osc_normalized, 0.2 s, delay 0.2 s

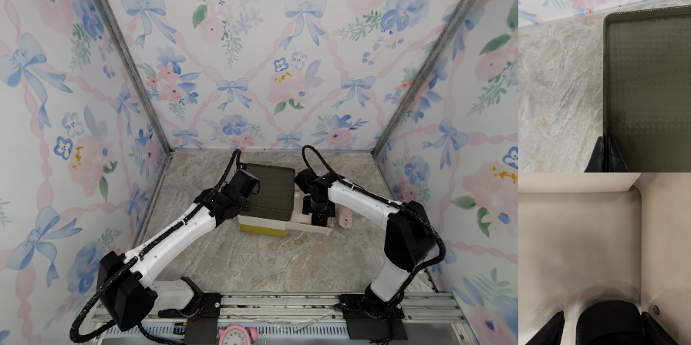R 311 -160 102, 20 -23 -95, -19 -96 19, 69. L 309 151 223, 69 -2 -72, -14 -98 -11, 5. Camera -112 85 859, 64 -1 -77, 0 -100 1

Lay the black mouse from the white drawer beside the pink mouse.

[-0.032, 0.007, 0.004, 0.020, 0.042, 0.019, -0.51, 0.000, 0.000, 0.000, 0.000, 0.000, 0.000, 1.00]
